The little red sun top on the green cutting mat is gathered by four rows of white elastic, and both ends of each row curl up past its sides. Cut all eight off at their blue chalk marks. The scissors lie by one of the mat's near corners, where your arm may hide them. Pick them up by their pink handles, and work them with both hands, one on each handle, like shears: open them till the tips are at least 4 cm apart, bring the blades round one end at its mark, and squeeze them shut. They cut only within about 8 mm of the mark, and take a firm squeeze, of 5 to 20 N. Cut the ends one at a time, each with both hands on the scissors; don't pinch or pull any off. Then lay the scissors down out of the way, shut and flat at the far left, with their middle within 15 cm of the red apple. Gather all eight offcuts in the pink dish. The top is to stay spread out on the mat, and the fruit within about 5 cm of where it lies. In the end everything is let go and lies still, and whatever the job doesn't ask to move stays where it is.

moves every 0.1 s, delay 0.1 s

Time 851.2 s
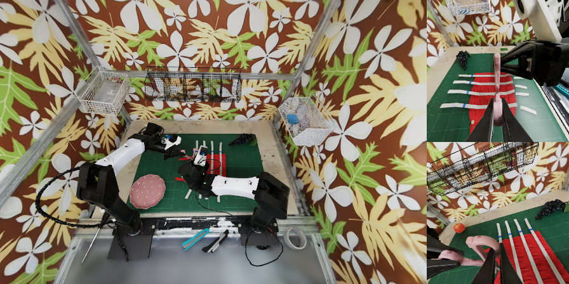C553 R481662360500520598596529494009 L463664359593537496496500400009

R508493533519501509493 L500493535518501492492
R509496534518501508493 L502496537517501494492
R510494533516501508493 L503493536516501495492
R510495534515501508493 L503494536514501495492
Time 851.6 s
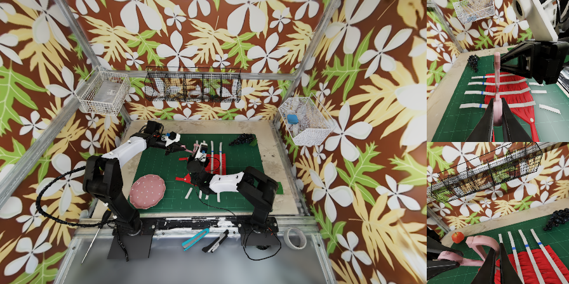C553 R480665372499504600595530499009 L462667371594533502497515401009

R509500527511501508493 L503499529511501496492
R508501520508501508493 L503499522508501496492
R507500515507501508493 L502498517506501496492
R508499513506501508493 L501497515505501497492
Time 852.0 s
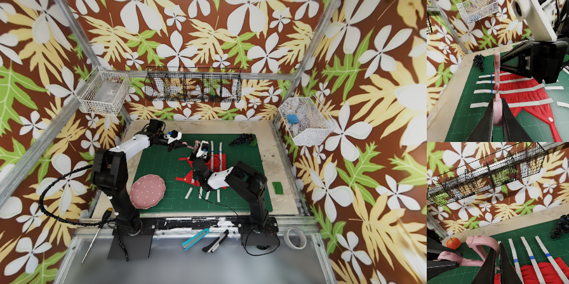C553 R481669378500498600595530501009 L463671377594533503496520402009

R507498512505501508493 L501496513504501497492
R507497511504501508493 L501495512504501497492
R506498510504500507493 L501496511503500497492
R506499510504500507493 L501497511503500498492
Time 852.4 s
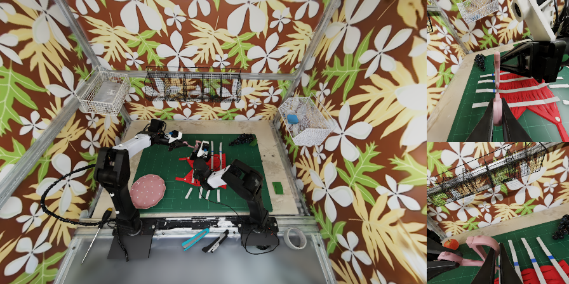C553 R482671380500497600595531501009 L463674380595532503496522403009

R506501510503501507493 L502499511503500498492
R506499509503501507493 L501497510503500498492
R506497507503501507493 L501494508503500498492
R506495506503501507493 L502492507503500498492
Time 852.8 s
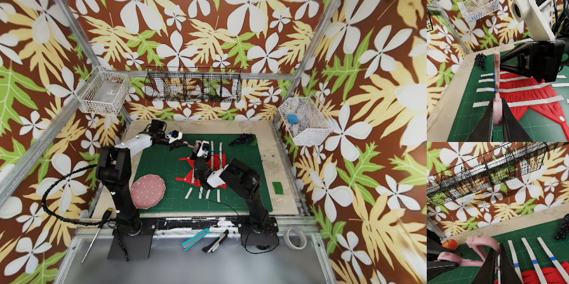C553 R482673382500496600595531501009 L463675381595531503496522403009

R506495506503501507493 L502492507
R506495505503501507493 L502492507
R506495505503501507493 L502492506
R506495504502501506493 L502492505
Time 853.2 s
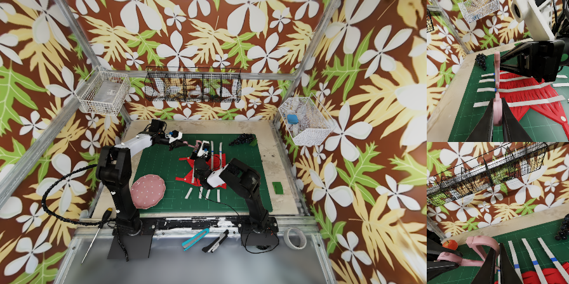C553 R482673383500496600595532502009 L463675382595531504496523403009

R504495502502501506493 L501493503
R503497501501501505493 L501495502
R502498500501501503493 L501496501
L501497500
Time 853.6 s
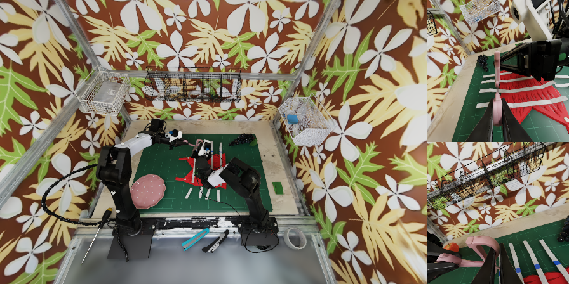C553 R483672383500494600594535502009 L463674383595530504497525403009

hold
hold
hold
hold
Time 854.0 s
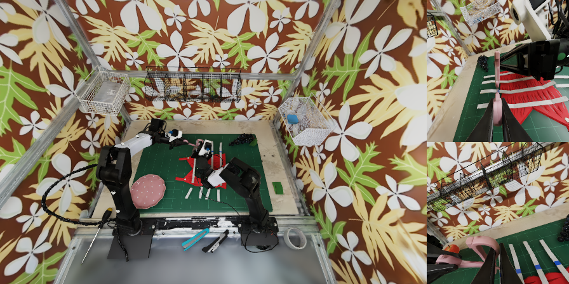C553 R483671383501494600593536502009 L463674383595529504496525403009

R500501497499500500493 L500500497
R501501495 L501500494499500501492
R498500494498502496493 L503499493499499505492
R495498494498503491493 L506498492499498510492
R493497494498504488493 L507497492500497513492
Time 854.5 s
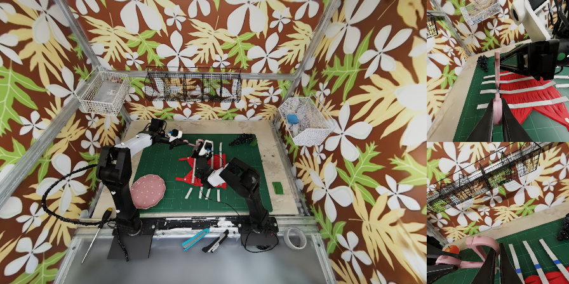C553 R484671383502494600593537500009 L464674383595530504496525403009

R490495495498503486493 L508494492501495516492
R487495496499501486493 L507494492501495516492
R485496496499500485493 L508496493501495516492
R482497497499498486493 L511498493501495515492
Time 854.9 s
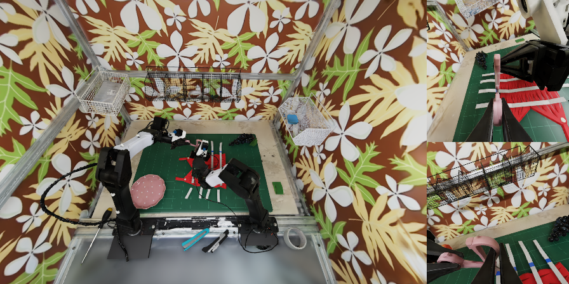C553 R483670382507495600596527495009 L467673382592539506496524403009

R479498496499495486493 L512499492501495514492
R477497495500494488493 L512498492501496513492
R474495495500492488493 L513497491501497512492
R475496495500491489492 L510498491501497510492
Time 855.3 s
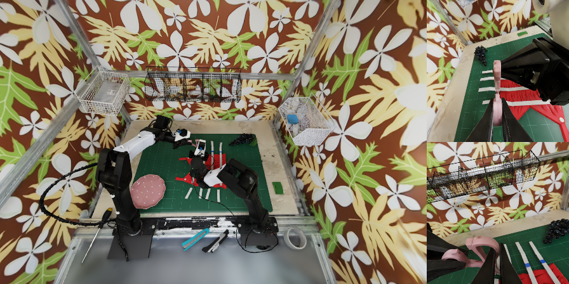C553 R482670382510495599598518491009 L469673381587548509497524403009

R476495494501490493492 L506497491501499506492
R488495497501492502492 L494495496501501498492
R499496500501494509493 L483495500501503492492
R502489500502493512492 L482488499501504489492
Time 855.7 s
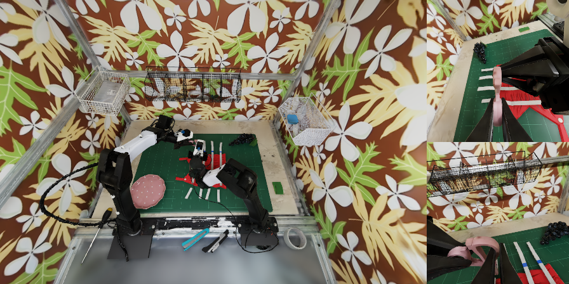C553 R481671382510495599598517490009 L470673381585551510497524403009

R504483499501493511493 L487482497500505487492
R507477497500493507493 L496476496499505488492
R510473496499493504492 L500472497499504490492
R516474497499493503493 L508473498499503492492
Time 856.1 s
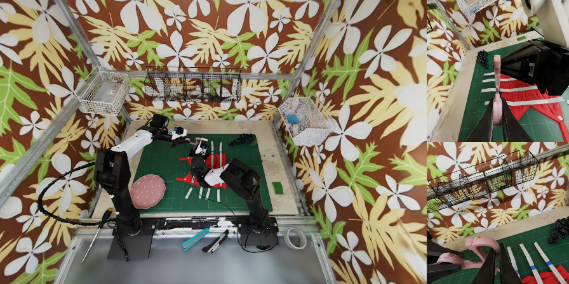C553 R483666383509494599595530494009 L467668382591541507496526403009

R521477497499493503493 L514476498498502492492
R524493497499493502493 L518492497498502493492
R526506497499493501493 L521505498498501495492
R517511498499493499493 L515510498498500497492
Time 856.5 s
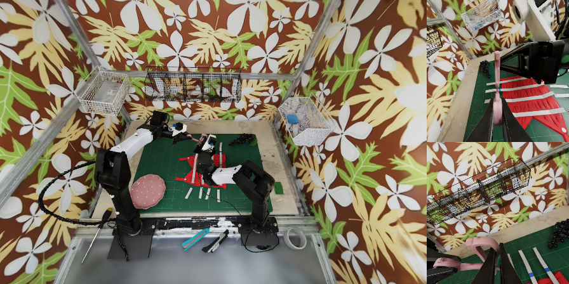C553 R491659382507493600592539496009 L471660382595532505496527404009

R511518498498494496493 L512518498497500498492
R506521498498495494493 L509521498
R505523497498495494493 L509524497
R502520497498495493493 L506521497
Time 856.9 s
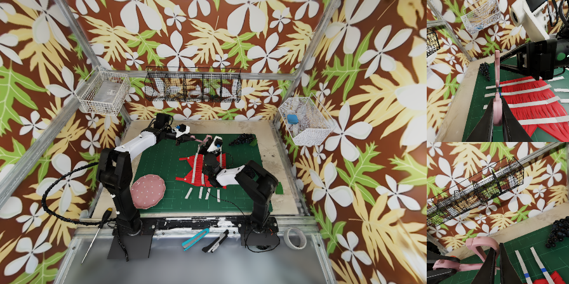C553 R496662382506493600590543497009 L475664382596529504496527404009

R499520498498495493492 L503520498
R497518498498495493493 L502519498
R496520498498495493493 L501520497497499502492
R496520497497495493493 L501521497497499502492
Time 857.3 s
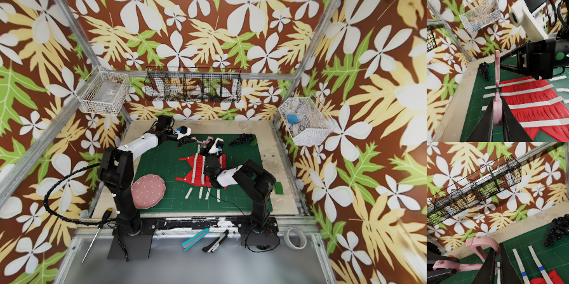C553 R497665383506493600590543498009 L476667382596529504496527404009

R496520497497495493493 L501521497497499502492
R497520497497495493493 L502520497497499502492
R497519497497495493493 L502520497497499502492
R496516497497495492493 L502517497497499502492
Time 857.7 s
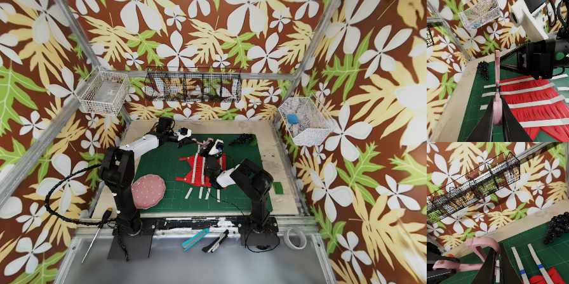C553 R497668382506493600590543498009 L476669382596529504496527404009

R496513497497495492493 L501514497497499502492
R496511497498495492493 L501512497497499502492
R496511497498495492493 L501512497497499502492
R495511497497495492493 L501512497497499502492
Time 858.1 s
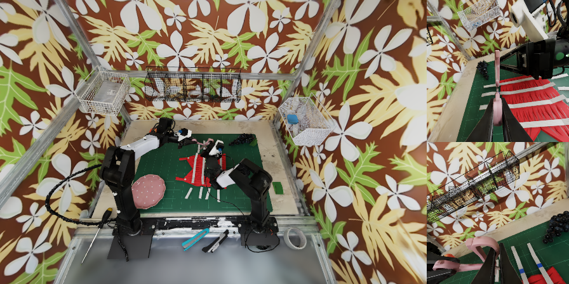C553 R498668382506493600590544498009 L476670382596528504496527404009

R494511498497495492493 L500513497497499502492
R494511499497496492493 L499512498497499502492
R494508499497496493493 L499509499497499502492
R495506500498497494493 L499507499
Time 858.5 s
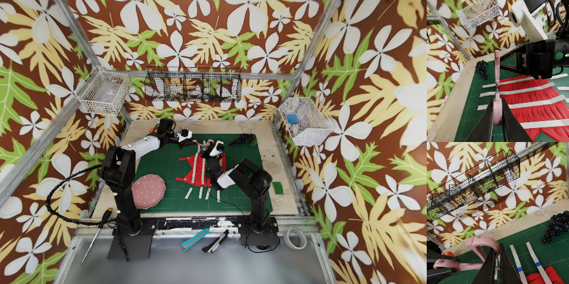C553 R498670382504493600591542499009 L477672382596529503496526404009

R497504500499498496493 L499504499
R498502500 L499502500
hold
hold
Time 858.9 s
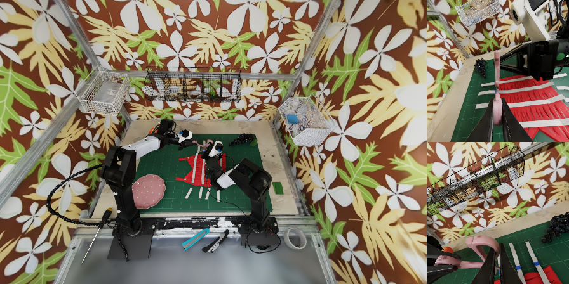C553 R497671382502494600593537501009 L477673382595530503496524403009

hold
hold
hold
R502499500
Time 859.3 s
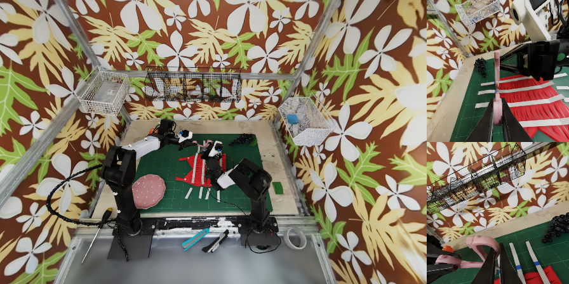C553 R496672382501495600593537501009 L476674381595531504496524403009

R502499500
R502499500 L500498500
R502499500 L500498500
R502499500 L500498500
R502499500 L500498500
R502499500 L500498500
R502499500 L500498500
R503499500 L500498500
R498497500500502496493 L502497499501499504492
R494496499500503491493 L505496499501498508492
R492495500500503488493 L507495499501497511492
R490494501500503487493 L506495499502496512492
R488494500500502488493 L506494498501495512492
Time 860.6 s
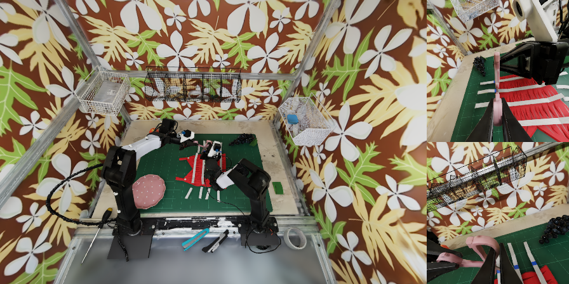C553 R496671382504494600596529498009 L479674381593537504495524403009

R486494500500501488493 L507494497501495512492
R484492499500499489493 L509493497502495512492
R481491499501498489493 L510492496502495512492
R479491498501496489493 L511492495502495512492
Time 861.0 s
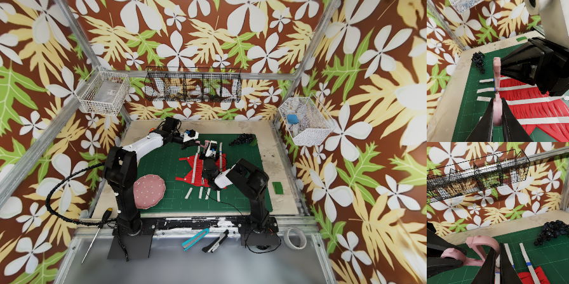C553 R495671382507495600598518494009 L481674381589546506494523403009

R478491498501495491493 L510493495502495511492
R479492498501494495493 L507493496501496508492
R480493499501494498493 L503494496501497506492
R489494500501495506493 L492494499501499498492
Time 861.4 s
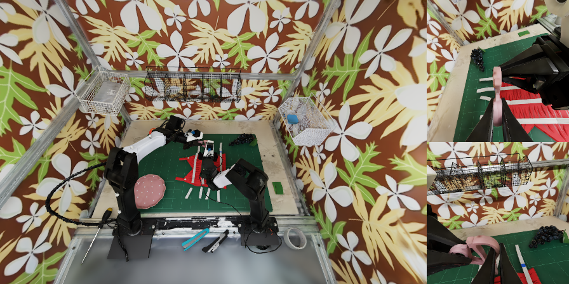C553 R494671381508495600599510493009 L484673381585552508495523403009

R498495502501496513493 L482494501501501492492
R501488502502495516493 L481487501501502488492
R503482502502494516493 L486480499501502488492
R507472500502494514493 L495471499501502489492
